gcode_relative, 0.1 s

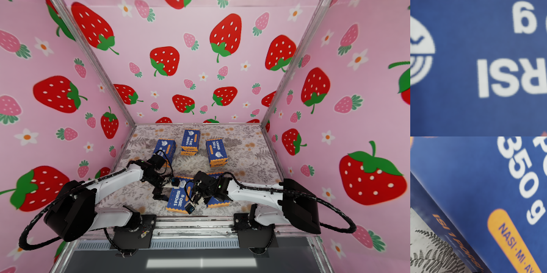R 117 3 87, 9 57 -82, 61 61 50, 0. L 134 135 71, -25 -51 -82, -97 19 18, 89. Camera -73 -51 800, 64 -1 -77, -1 -100 0

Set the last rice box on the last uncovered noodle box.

T1 G91 G1 X0.2 Y-0.6 Z1.6 A0.3 B-0.1 C0.0 S0.0
T2 G91 G1 X0.5 Y1.6 Z0.7 A0.0 B-0.2 C0.1 S90.3
